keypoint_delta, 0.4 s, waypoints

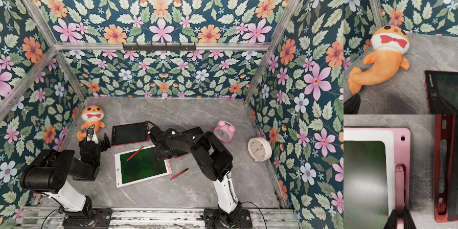R -35 878 422, -3 99 15, 96 -1 27, 8. L -412 803 498, -28 28 92, 96 7 27, 93. Camera 898, 0 78 63, 100 0 0

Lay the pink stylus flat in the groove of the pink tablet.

R499499502505499501493499498 L500500500
